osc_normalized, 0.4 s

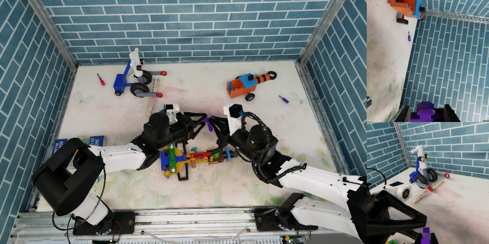R 287 -66 193, 74 66 -12, 64 -75 -17, 8. L 300 -35 174, 50 -85 -16, 20 -6 98, 37. Camera -100 31 833, 51 0 -86, -2 -100 -1

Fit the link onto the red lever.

[0.002, -0.002, -0.012, -0.014, 0.006, 0.000, 1.00, -0.001, 0.003, -0.003, -0.002, -0.012, 0.001, 0.18]
